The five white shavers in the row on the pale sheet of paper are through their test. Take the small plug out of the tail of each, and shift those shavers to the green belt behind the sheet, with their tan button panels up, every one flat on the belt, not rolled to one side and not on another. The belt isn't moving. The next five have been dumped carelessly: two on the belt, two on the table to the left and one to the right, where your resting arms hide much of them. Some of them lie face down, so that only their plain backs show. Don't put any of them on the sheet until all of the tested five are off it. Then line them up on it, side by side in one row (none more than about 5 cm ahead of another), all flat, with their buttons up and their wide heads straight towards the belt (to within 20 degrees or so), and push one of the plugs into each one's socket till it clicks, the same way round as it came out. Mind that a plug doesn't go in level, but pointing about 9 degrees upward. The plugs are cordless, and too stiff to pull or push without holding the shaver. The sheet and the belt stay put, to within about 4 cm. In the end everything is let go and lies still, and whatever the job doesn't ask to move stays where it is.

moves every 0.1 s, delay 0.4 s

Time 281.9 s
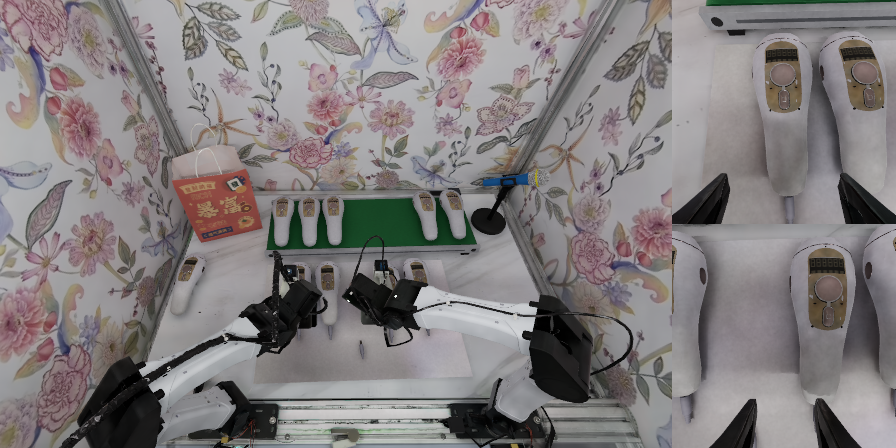C550 R525699345499587549600500501042 L471700348500578563600500500078

R496505492504500499500 L470495506491511499500
R492508486507499500500 L472492510492511498500
R489509483510500501500 L472493512492511498500
R488511480513500501500 L471493512492511498500
R486511480515501501500 L471493511492511498500
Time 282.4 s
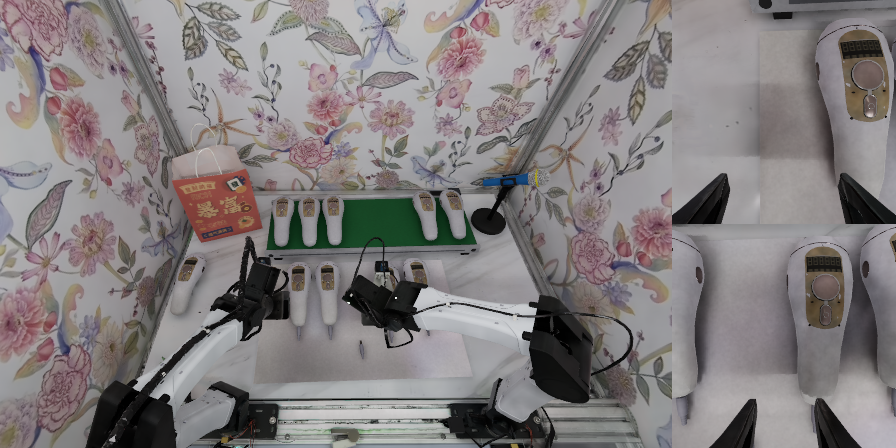C550 R526700344500587550600499501042 L452703351497585552600503501078

R486511480517502502500 L471492512493511498500
R486513480518502501500 L470492512493510498500
R488516481517503500500 L470493512493510498500
R490517482516503499500 L469493512493509498500
R491515484516503500500 L469493511493509498500
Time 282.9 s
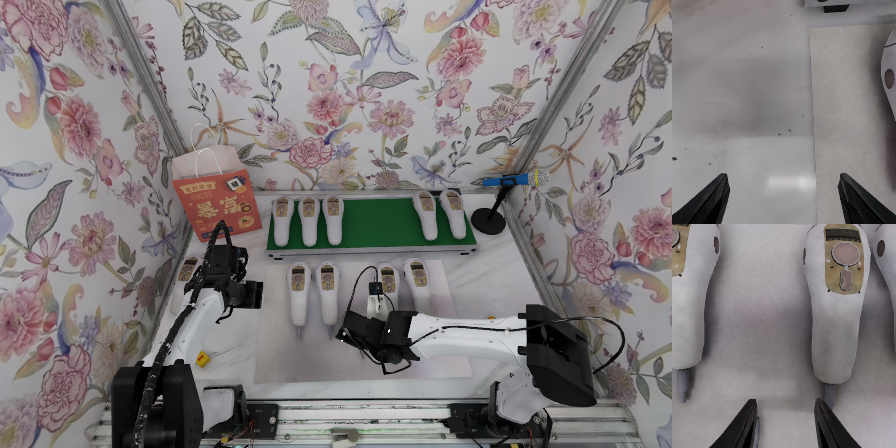C550 R522704334499580560600498505042 L435702356499591541600503498078

R495512488513503499500 L468493511492508498500
R498510492511503499500 L468494510492508498500
R500508496509503498500 L468494510492507498500
R501506499507503498500 L468495509491507497500
R502505501505502497500 L468495509491506497500
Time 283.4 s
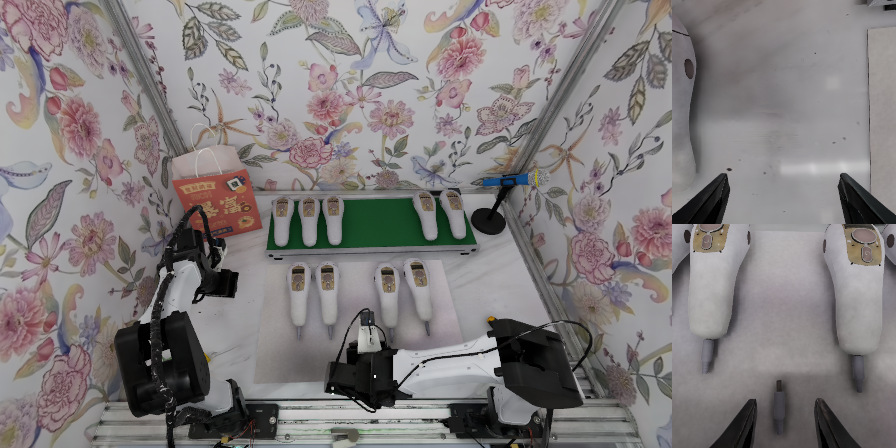C550 R516709324497568573600499506042 L418702362500595532600503494078

R501504501504501497500 L469495508491506497500
R501504501503500496500 L482496502493505497500
R501504500502500496500 L486496500493504497500
R501505500502500496500 L488496499493504497500
R501504500502500496500 L484495502494503498500
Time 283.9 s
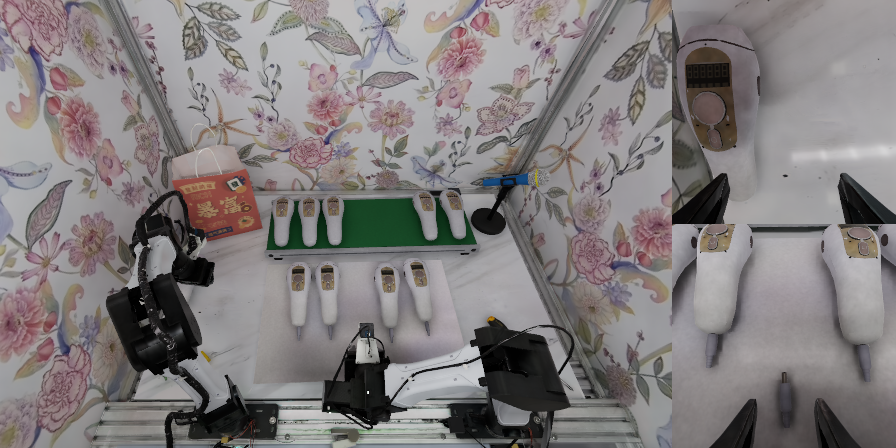C550 R515711323497562578600500503042 L401701368500598522599503490078

L485497500494502498500
L489497497494502498500
R499497500 L494497497494502498500
L496497497495502498500
L497497497495501498500
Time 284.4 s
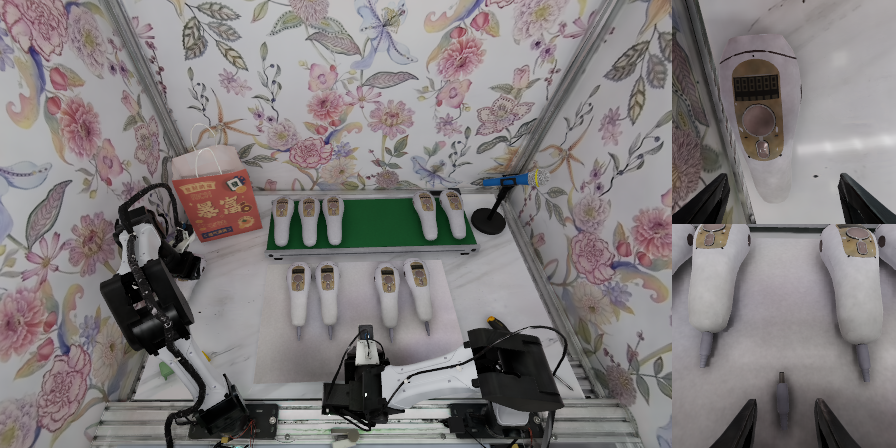C550 R515712323499561579600497503042 L391701371501599517599501486078

L496497498496501498500
L495497498496501498500
L495497498496501498500
L498497497496501498500
L501498496497501498500
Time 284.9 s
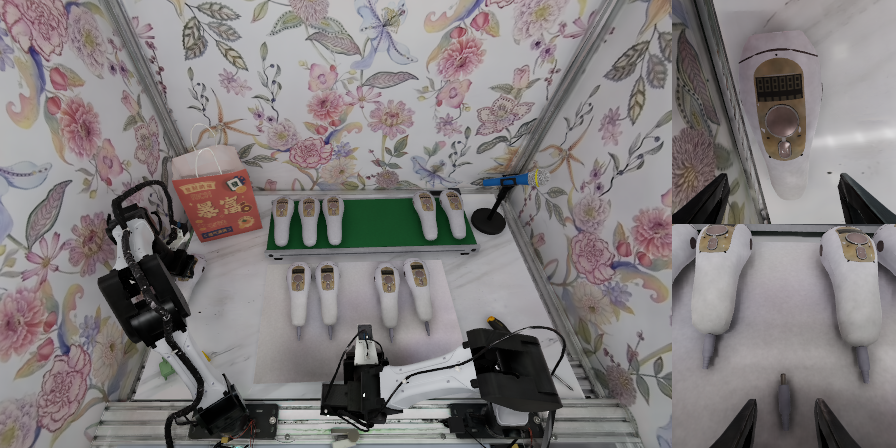C550 R515712323499560580600497503042 L387701372501599513599501485078

L504498495497500498500
L504498496
L504498496
L504497496
L503498497
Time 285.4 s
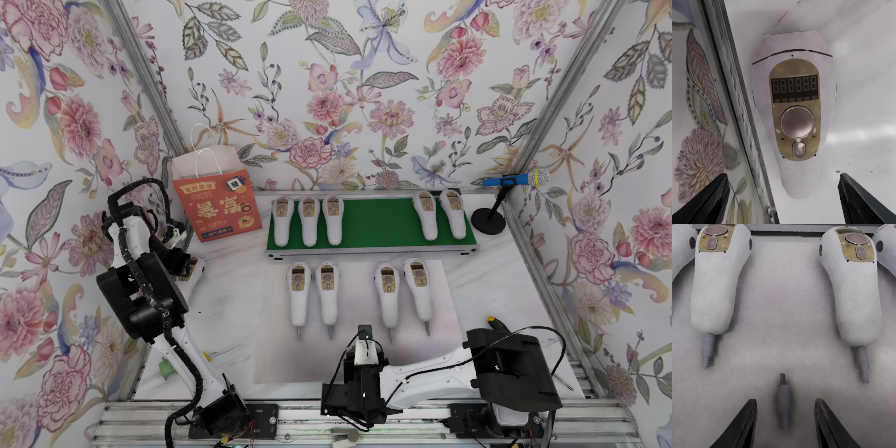C550 R515712323500560580600497503042 L384701373501599511599501484078

L502498499
L502500499
hold
hold
hold
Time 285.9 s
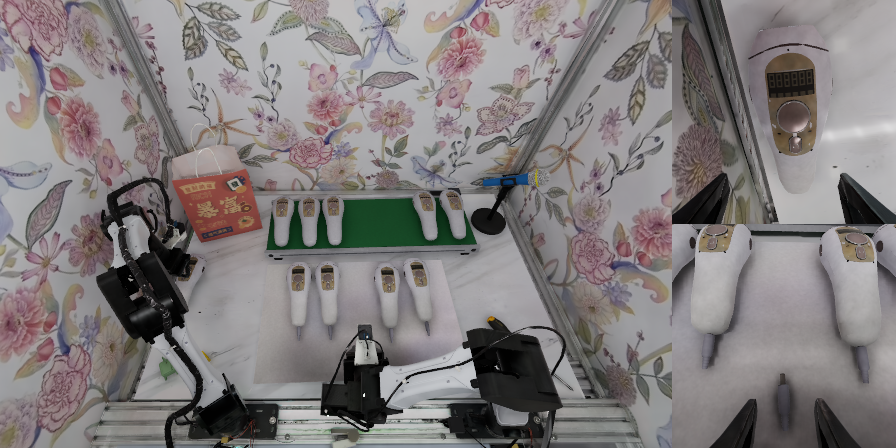C550 R515712323500560580600497503042 L385700372502600509599499484078

hold
L503506501501498500500
L505512500501495500500
L507526500500492500500
L507534502501491501500
L503537507503493502500
L500537510504495503500
L496528511504497503500
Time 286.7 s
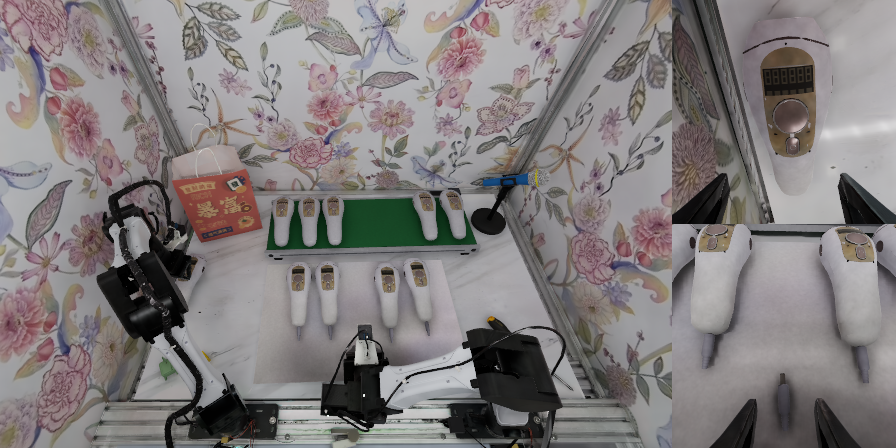C550 R515712323500560580600497503042 L386703371504600507599497487078

L496523510504498503500
L497513508503499503500
L499507506502499502500
L499504504501500502492
L500504503501500501492
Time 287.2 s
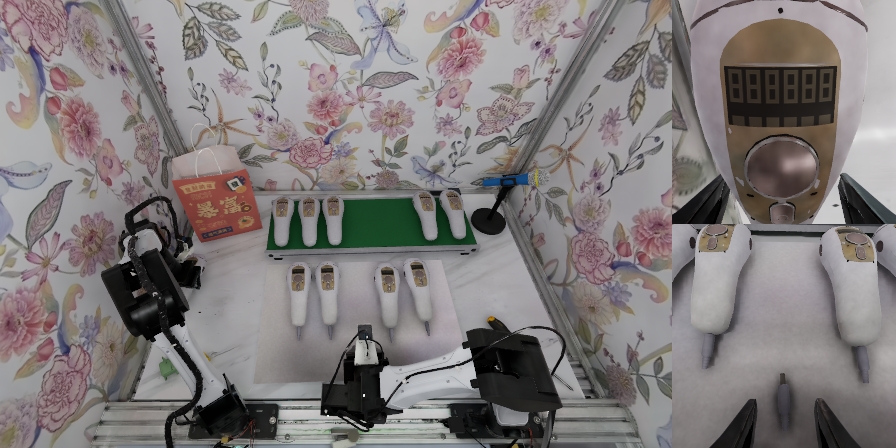C550 R515712323500560580600497503042 L388716371504600507600497494078

L500503502501500501495
L501503502
L501503501
L502503500
L501501500500500500464
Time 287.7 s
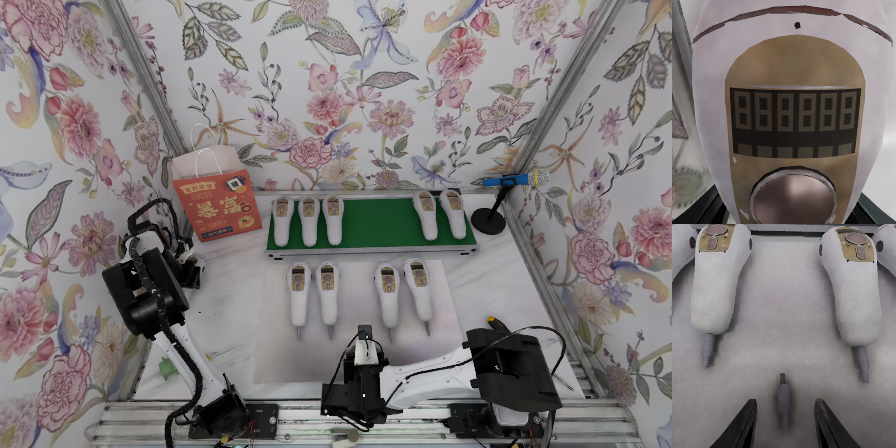C550 R515712323500560580600497503042 L387718372502600509600498494071

L500501499500500500464
L499500499500500500476
L499500499499500500476
L499500499499500500476
hold
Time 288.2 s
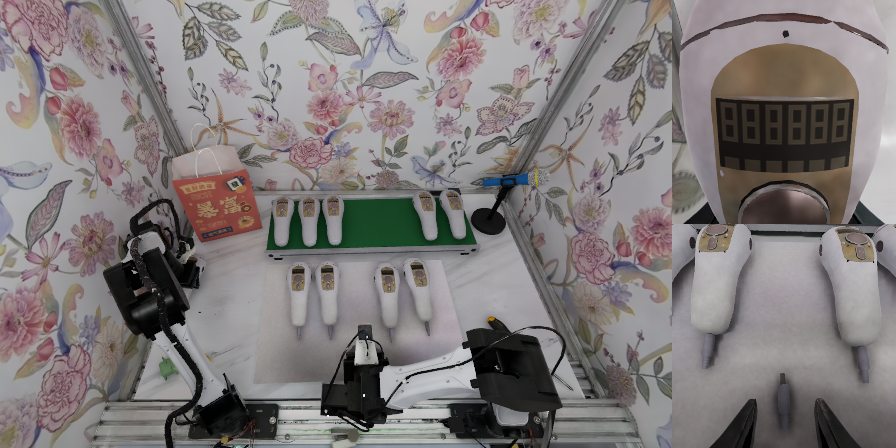C550 R515712323500560580600497503042 L387719372502600510600499494059

hold
L500499499
hold
L500491499
L499483499
L500466499
L500450502
L499447504503500501490
L500451503504500501490
L503465499503500500490
L504472498503500500490
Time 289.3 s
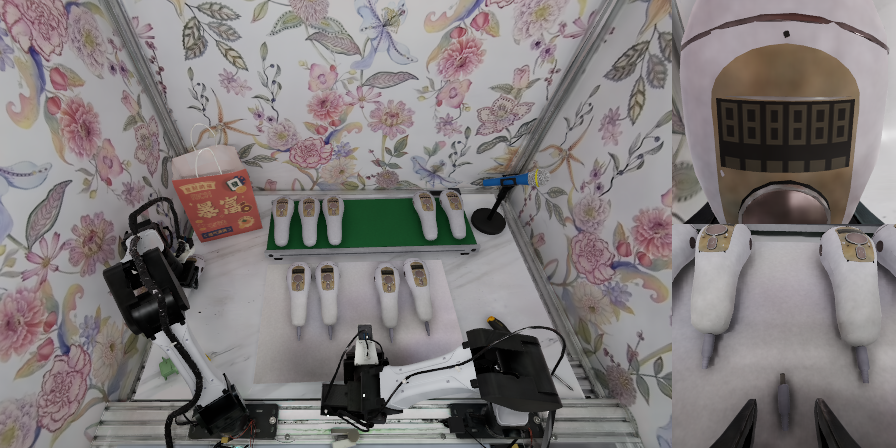C550 R515712323500560580600497503042 L387716371502600506600498494059

L502476501504500501490
L501476504506500502490
L499476506507500502490
L499476506507500503490
L499477506506500502490
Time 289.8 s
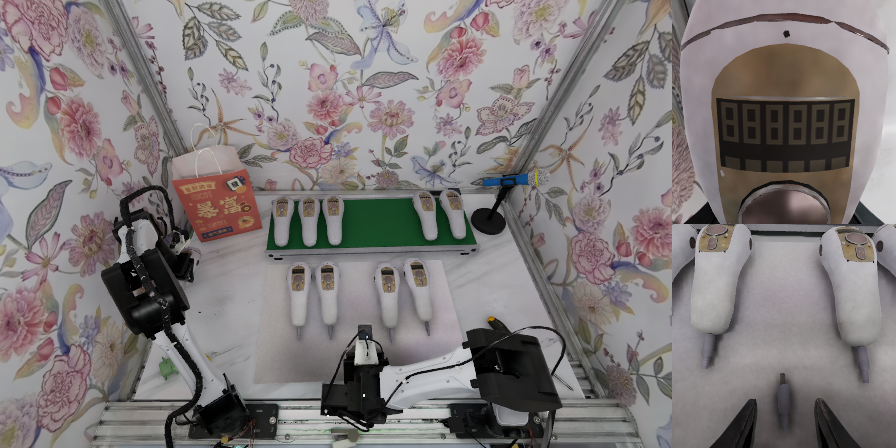C550 R515712323500560580600497503042 L387708371504600504600497494059

L500482505505500502490
L500490504504500501490
hold
L502505500
L502506500
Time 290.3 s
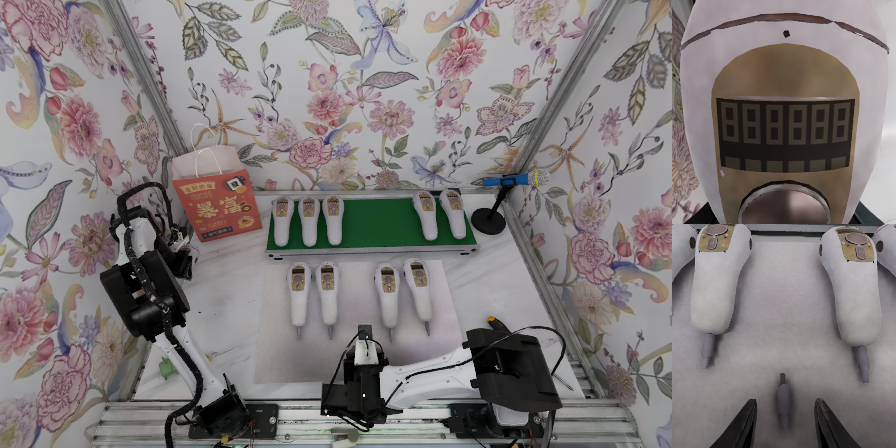C550 R515712323500560580600497503042 L387703372502600507600499494059

L502506500
L501505500
L500504501
L500503501
L500502501
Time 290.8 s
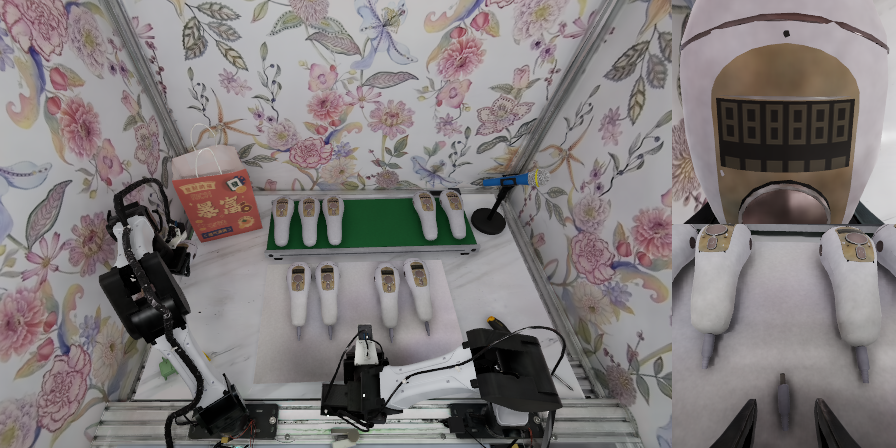C550 R515712323500560580600497503042 L387701372501600509600500494059

hold
hold
hold
L508501499
L515501498
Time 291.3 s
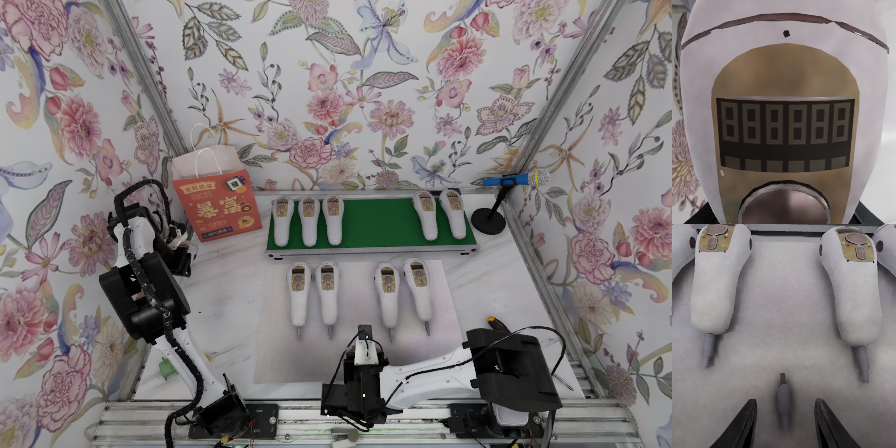C550 R515712323500560580600497503042 L387702372501600510600499494059

L529501497
L539495497501499500490
L538490499502498501490
L537489500503497502490
L536491500503497502490
L539495497502496502490
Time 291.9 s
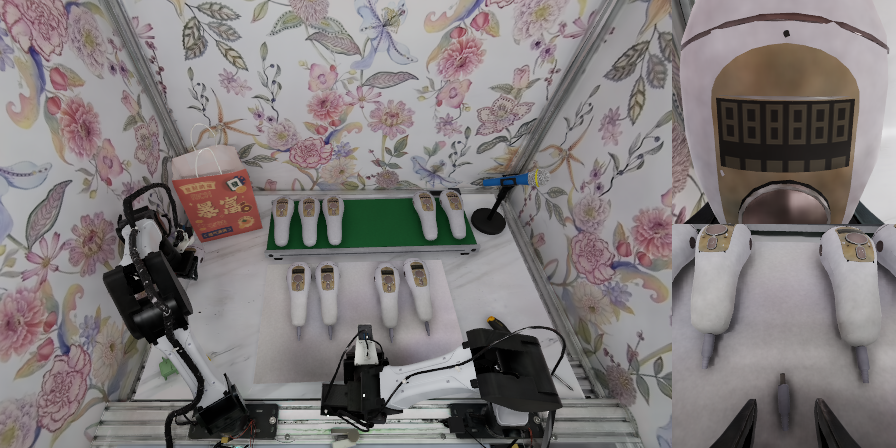C550 R515712323500560580600497503042 L393705371503600507600497494059

L527495498502497502490
L526495498502496502490
L528494499502496502490
L535495497502496502490
L526495498501497502490
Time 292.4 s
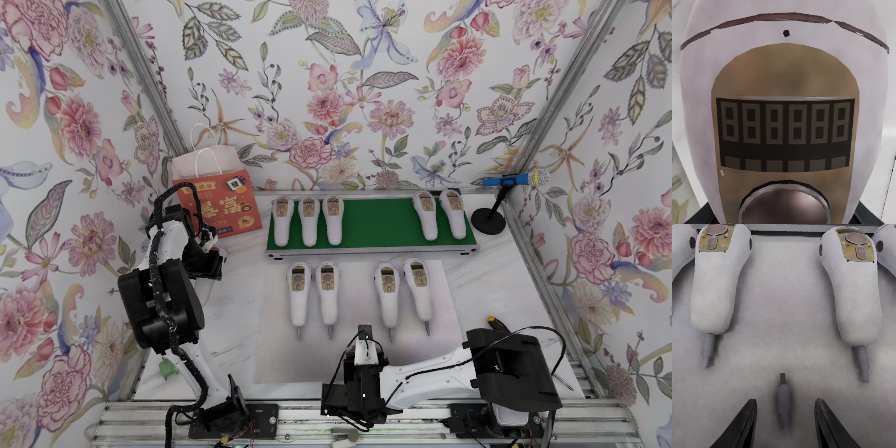C550 R515712323500560580600497503042 L411703370503600508600497493059

L526495498501496503490
L527495498501495503490
L534496496501496503490
L526496497501497503490
L524496498502496503490
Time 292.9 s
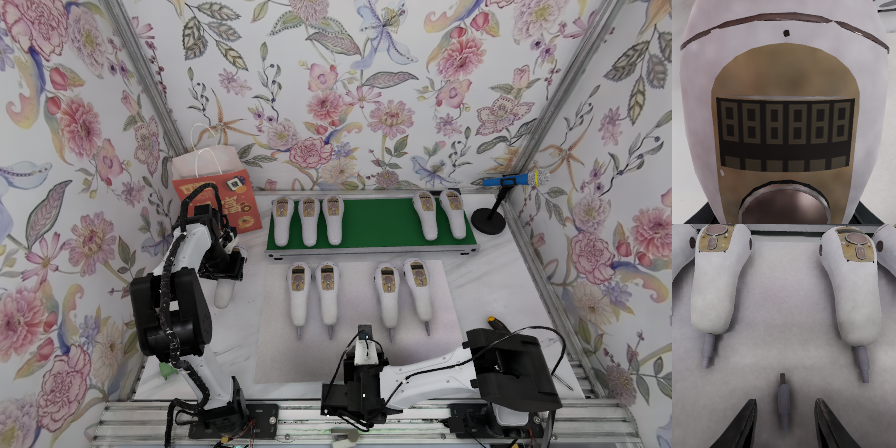C550 R515712323500560580600497503042 L425702369504599510600496493059

L525496498502495503490
L533496497501495503490
L525496499501497503490
L524496499501496503490
L525496498502495504490
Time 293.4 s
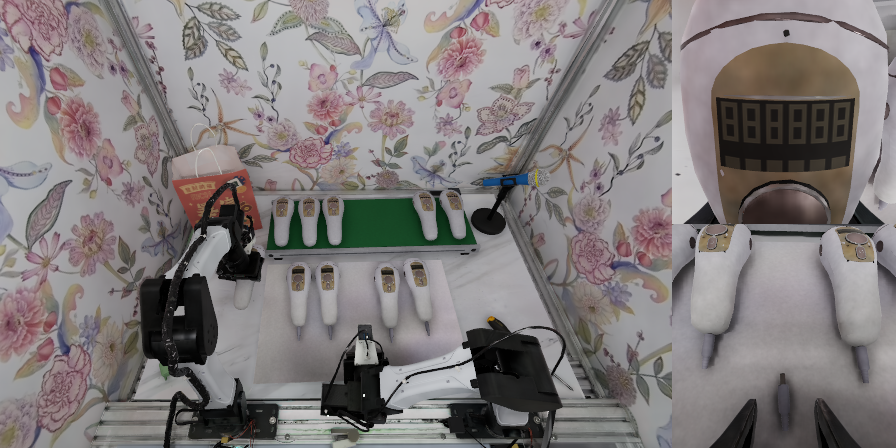C550 R515712323500560580600497503042 L438702368504599510600496495059

L533495498502495504490
L525495499502496503490
L524495500502495503490
L525494502503494503490
L533493502503495503490
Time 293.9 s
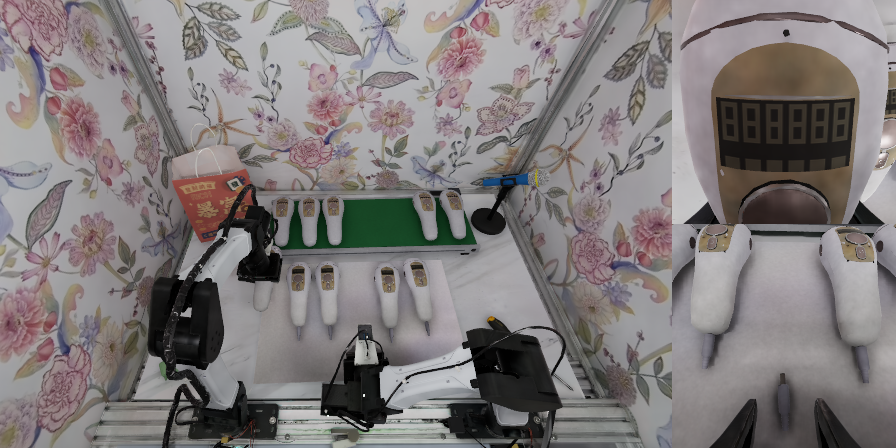C550 R515712323500560580600497503042 L453702366504599510600497496059

L526493504503497503490
L525495505502496503490
L526499504501495504490
L533501503500495505490
L525501502500497505490
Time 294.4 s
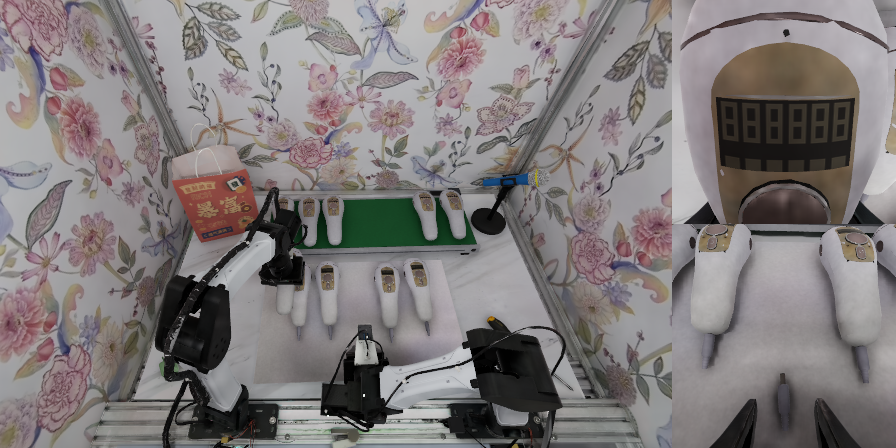C550 R515712323500560580600497503042 L468700364505599511600496496059

L524500502500496505490
L524500502501495505490
L532500503501495505490
L524501502501496505490
L524503502501496505490
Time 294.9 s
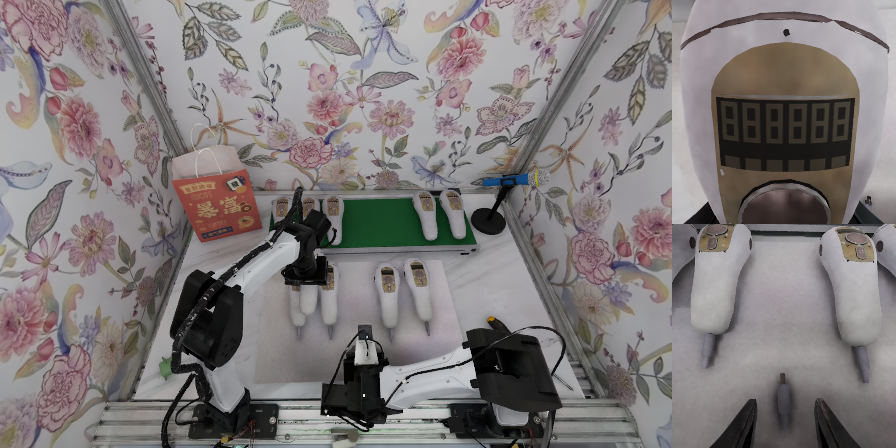C550 R515712323500560580600497503042 L482699363506599512600495497059

L525504502501495506490
L531504503501496506490
L523504503501497505490
L519506502501497505490
L513508502501496506490
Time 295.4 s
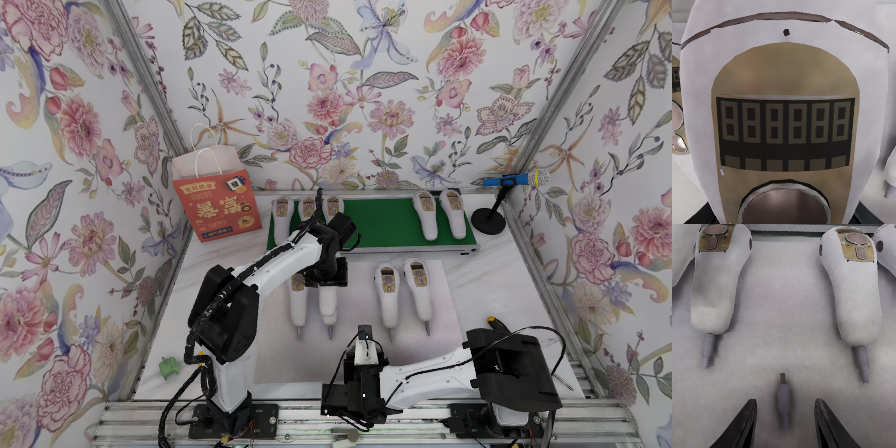C550 R515712323500560580600497503042 L495699362506599512600494499059

L514509505502496506490
L514509504502497506490
L512508503502498506490
L506505505502498505490
L503505506503498505490
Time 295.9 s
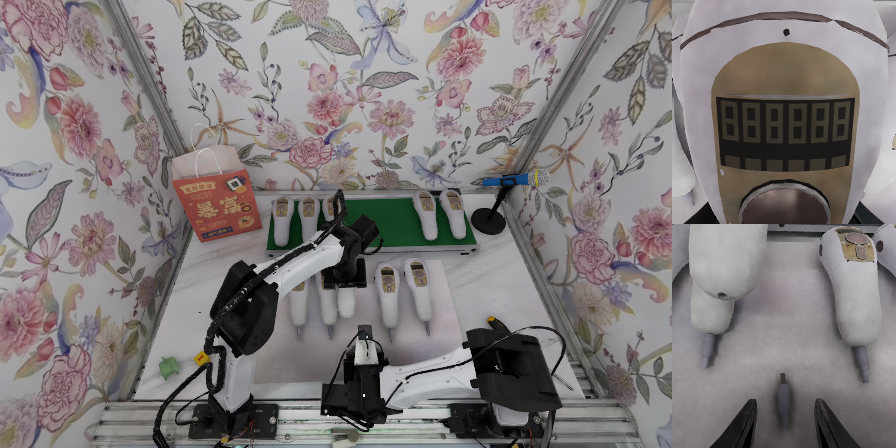C550 R515712323500560580600497503042 L506700361506599512600494501059

L501506506502498506490
L503506507503498506490
L504507506502499506490
L503507505502499506490
L500505506502499505490
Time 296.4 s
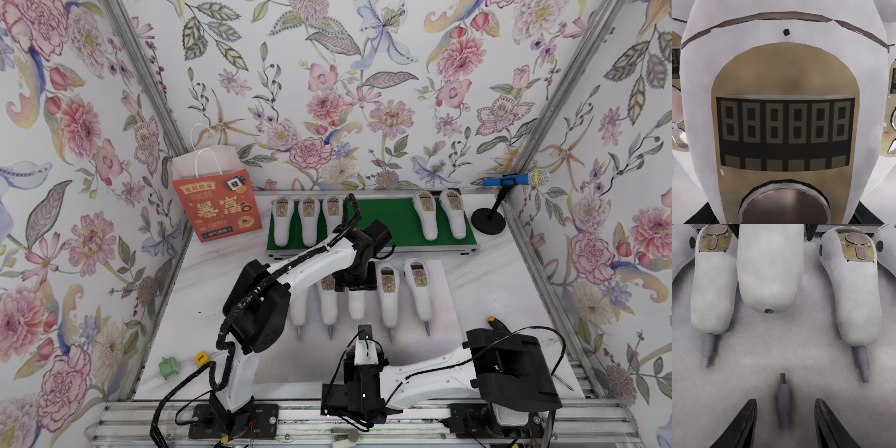C550 R515712323500560580600497503042 L513702360505599512600494503059

L497504506503499505490
L496503506503499505490
L495504506503499506490
L495503506503500506490
L495503506503500506490
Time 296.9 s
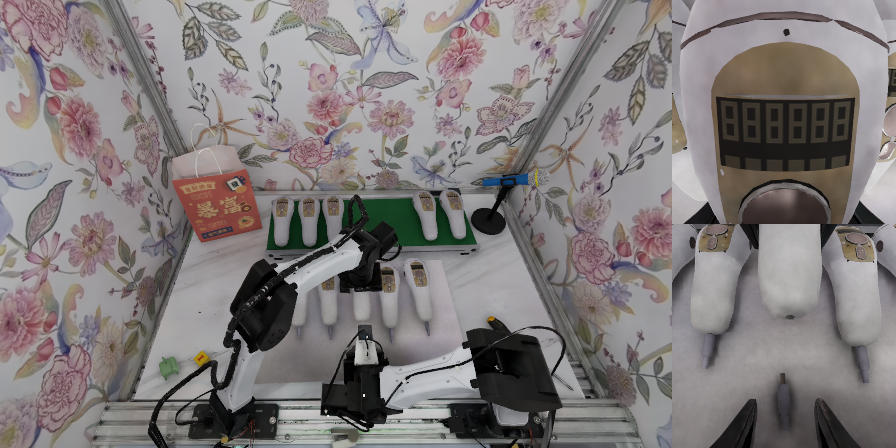C550 R515712323500560580600497503042 L516704360505599512600494503059

L496503505502500505490
L496502504501500503490
L497501501
L498500500
hold
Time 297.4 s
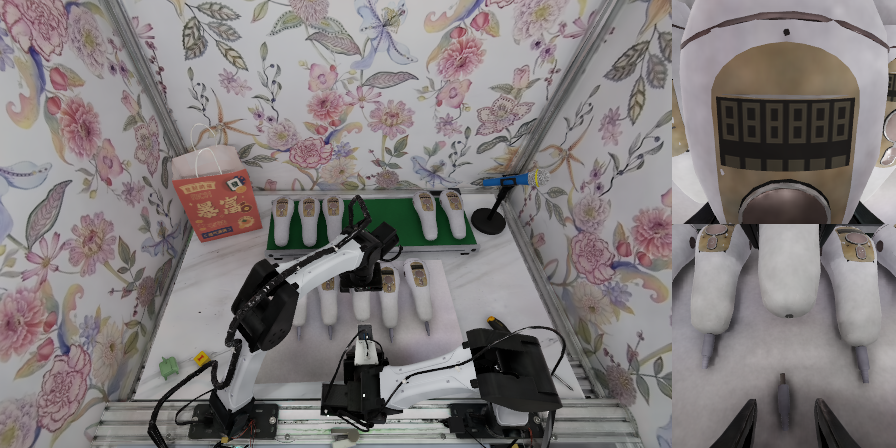C550 R515712323500560580600497503042 L516704360503599513600496504059

hold
hold
hold
L500506500
L501511500
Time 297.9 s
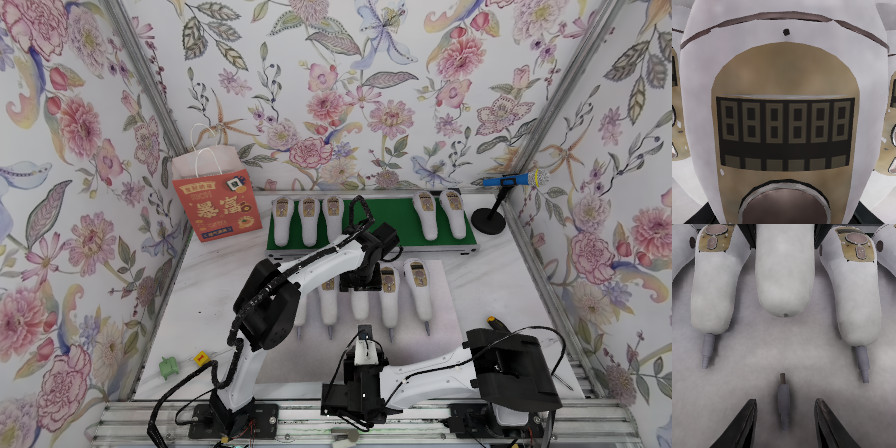C550 R515712323500560580600497503042 L515705361500599514600499504059

L501521500
L500528499
L500531499
L501526500
L503521502
L502517501
L502516500
L500516499
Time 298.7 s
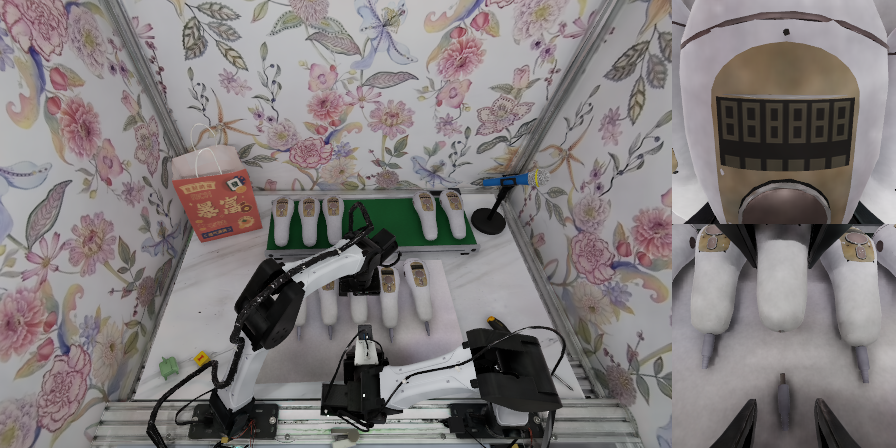C550 R515712323500560580600497503042 L514711361499599513600500504059

L500517499
L500515499
L500514499
L500514499
L499512499
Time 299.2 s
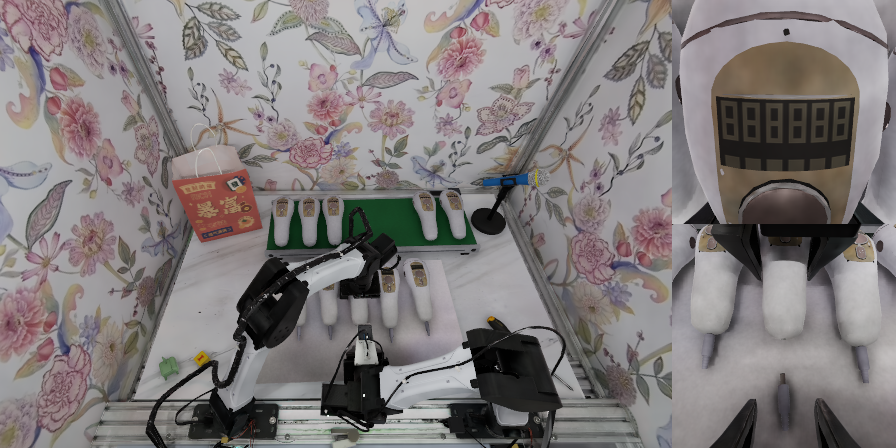C550 R515712323500560580600497503042 L515715361500599514600499504059

L499510498
L499508498
L499508497
L498508498
L498508498
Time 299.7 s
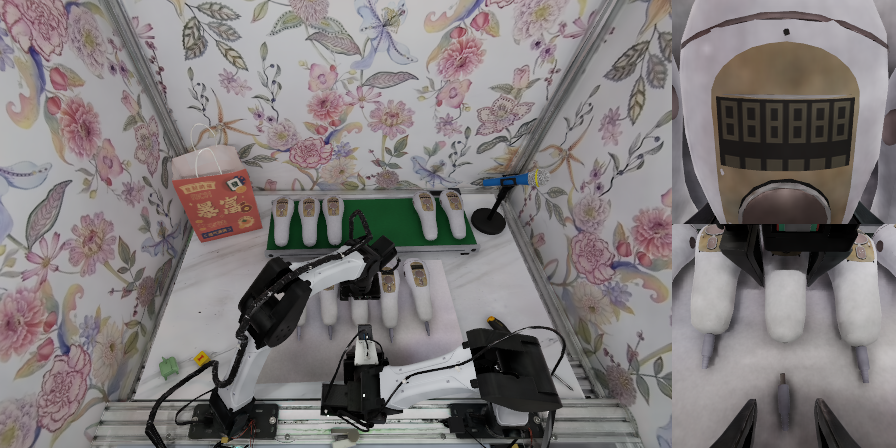C550 R515712323500560580600497503042 L515717362501599515600499504059

L498507498
L499506497
L498504497
L498503497
L498503497
R500505502500498500500 L499498500500500500490
R500509503500497501500 L500492502502500499490
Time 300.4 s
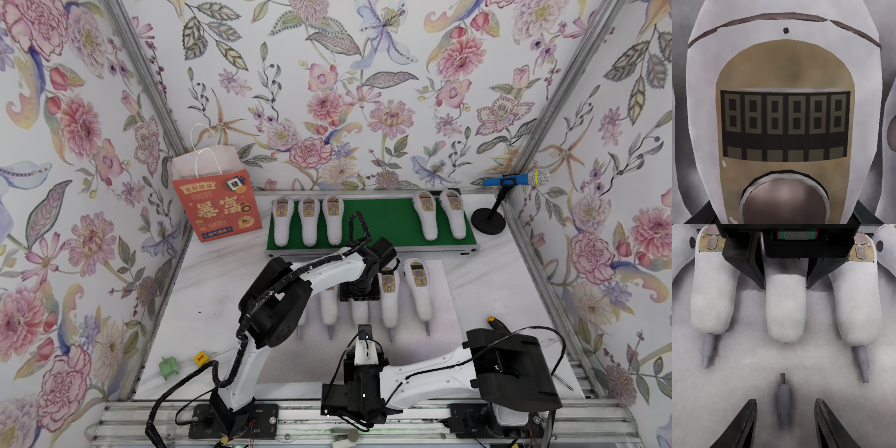C550 R515712323500560580600497503042 L515719362501599515600498504059

R500514503500495500500 L500491502
R499514503499494501500 L500489502
R496512504500495502500 L500488503
R495508504500496502500 L500488503
R494506504500498503500 L500491502
R496507503 L500493501
R499509503 L500494501
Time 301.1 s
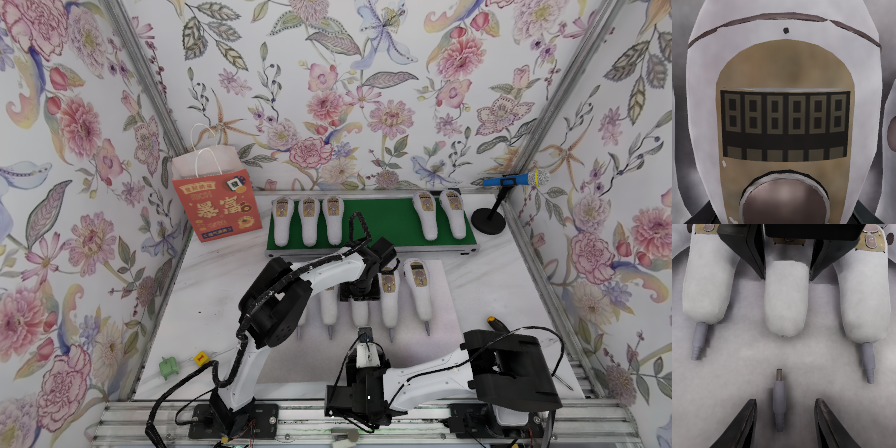C550 R516716323497561579600495507042 L515719362501599515600498504059

R501510502 L500496500501500500490
R501509502 L500499500
R500506503
R500505503
R501504503
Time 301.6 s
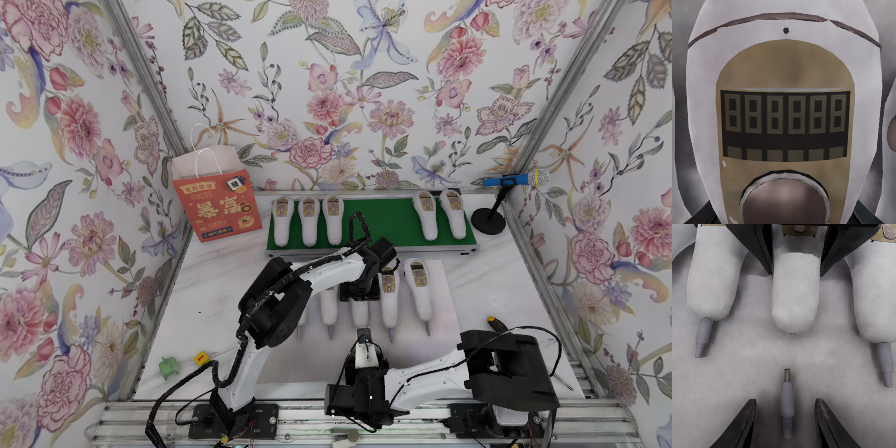C550 R515718323494561579599497510042 L515719362501599515600498504059

R501504502
R502503502
R502503502
R502503502
R501502502
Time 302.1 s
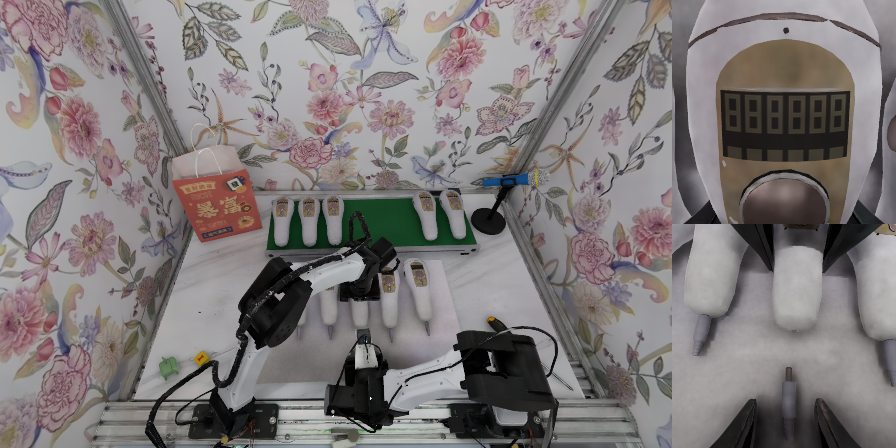C550 R514719323493561579599498510042 L515719362501599515600498504059

hold
hold
hold
hold
hold
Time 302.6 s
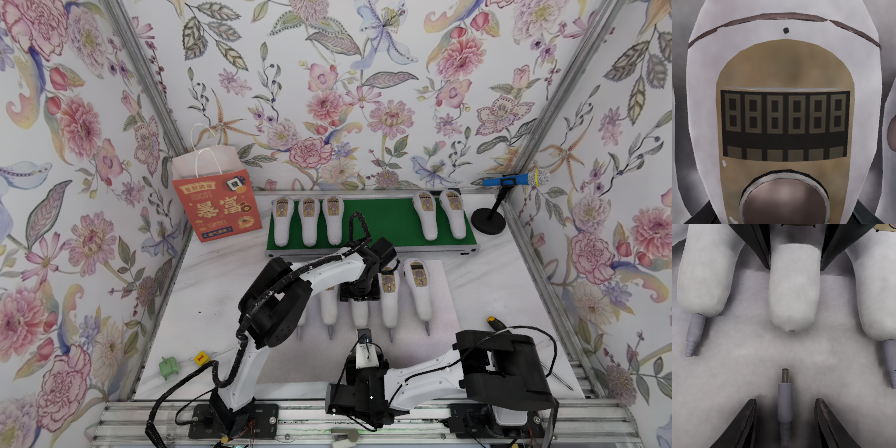C550 R515720324494561579599498510042 L515719362501599515600498504059

R500500500500500500482
R500500500500500500482
R501500500500500499490
hold
hold
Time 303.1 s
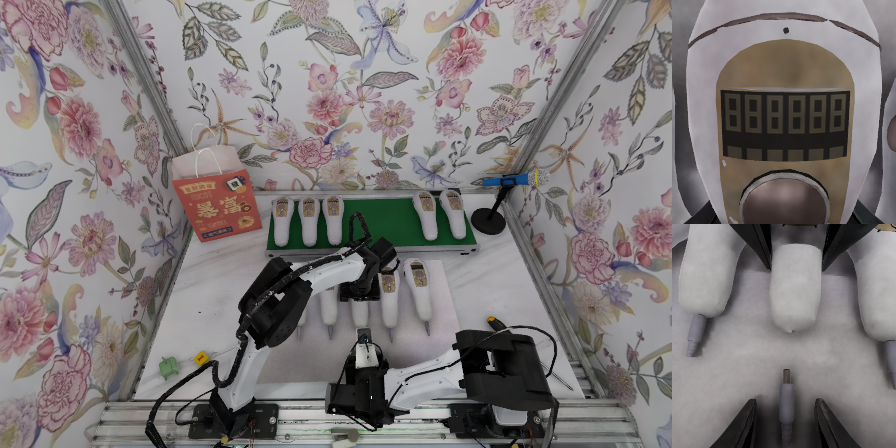C550 R515720324493561579599498510038 L515719362501599515600498504059

hold
R500500500500500500475
R500500500500500500475
R500500500500500500491
R500500500500500500492
R500500500500500500492
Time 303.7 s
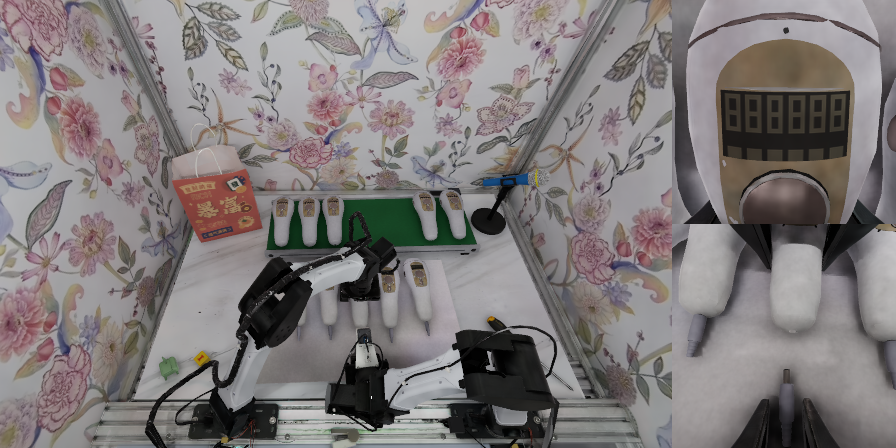C550 R515720324493561579599498510017 L515719362501599515600498504059

hold
R500498500
R500495500
R500494505503502500492
R500494509506504500492
R500494509506504500492
R499494511508504501492
R499495511508504501492
R498496513509505502492
R497496512509505503492
R496496511507504504492
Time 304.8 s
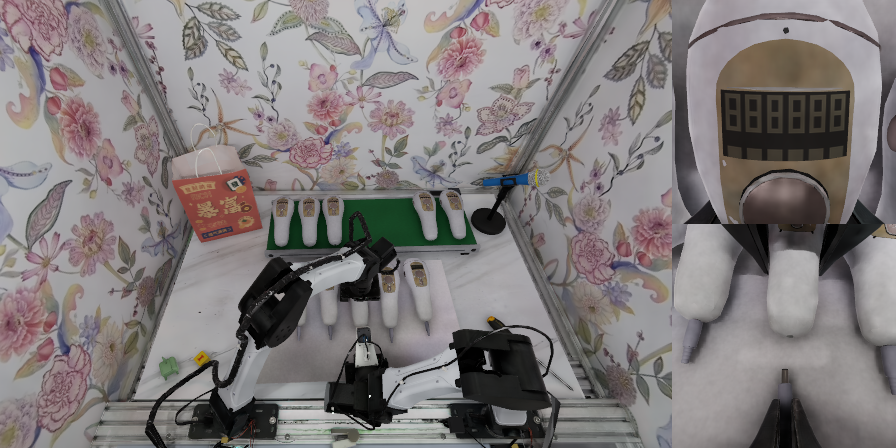C550 R515720325495559581600496508009 L515719362501599516600498504059

R496496510506504504492
R496496508504503504492
R496496506503502503492
R496497504502501503492
R495497503502501503492
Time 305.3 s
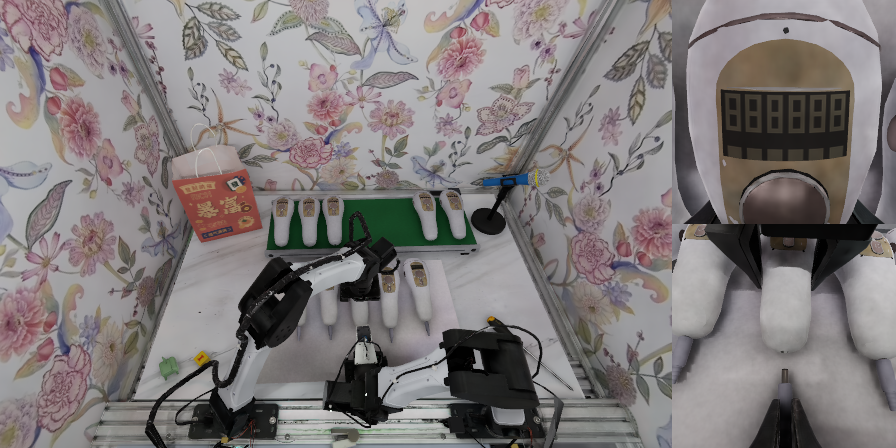C550 R516720328499552585600494505009 L515719362501599516600498504059

R495496503502501503492
R496496502502501503492
R496497502502501502492
R496497502
R497497501
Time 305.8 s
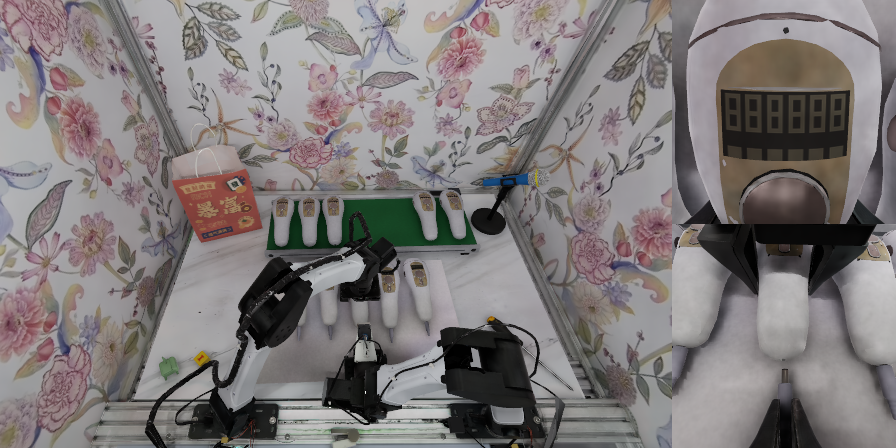C550 R516720330500551586600495503009 L515719362501599516600498504059

R498497501
R499497501
R499497501
R499497501
R500497500
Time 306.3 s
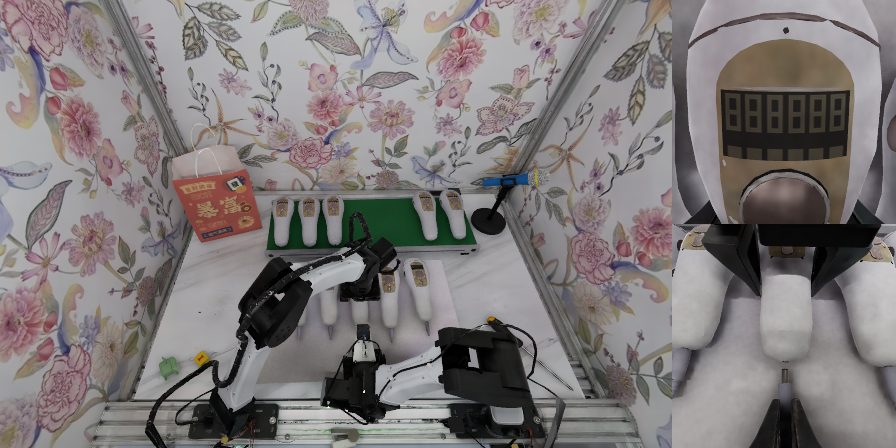C550 R515720330500550587600496503009 L515719362501599516600498504059

R500498500
hold
hold
hold
hold
hold
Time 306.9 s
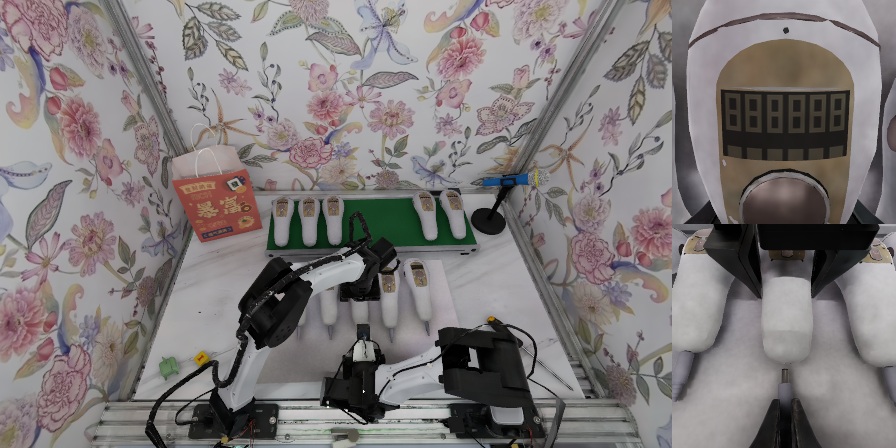C550 R515719330500549587600497502009 L515719362501599516600498504059

hold
R500500500500499500492
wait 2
R500499501
R501500501500500501492
R502500502
R503500502
R504500503500501500492
R503499503
R503499503
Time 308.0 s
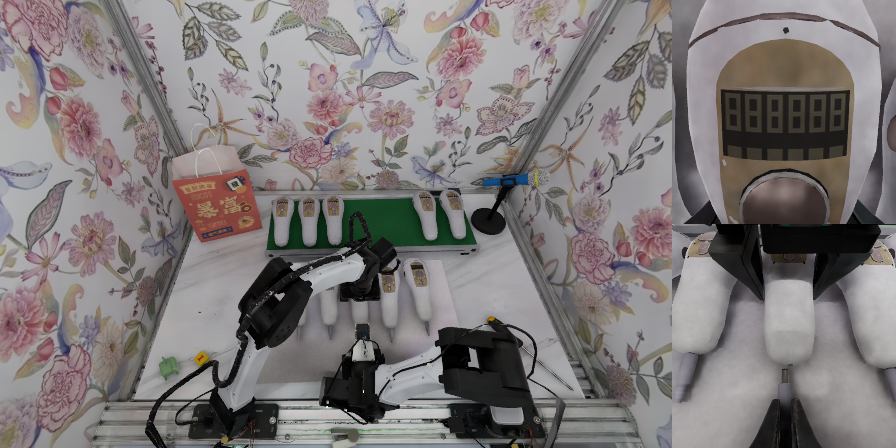C550 R514719331499549587600498502009 L515719362501599516600498504059

R503499503499502500492
R504499503
R504499504
R503499503
R503499502
